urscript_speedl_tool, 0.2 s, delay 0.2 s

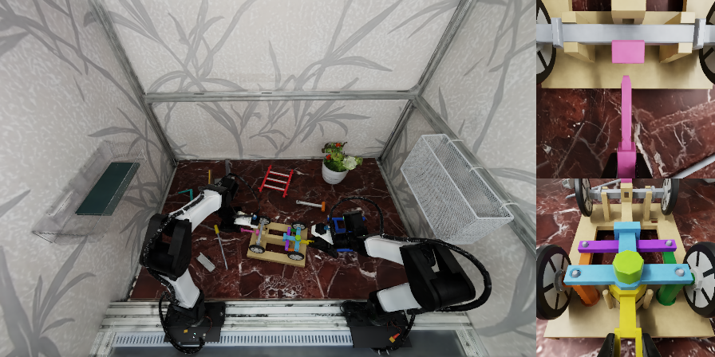R 161 827 354, -85 50 16, 19 1 98, 18. L -131 815 409, 25 97 -4, -18 0 -98, 11. Camera 888, -1 77 64, 100 1 0

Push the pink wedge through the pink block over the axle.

speedl(in_tool([0.000, 0.000, 0.000, 0.00, 0.00, 0.00]), a=5) # right
rq_move(229) # right
speedl(in_tool([0.003, -0.002, 0.000, 0.00, 0.00, 0.00]), a=5) # left
rq_move(255) # left
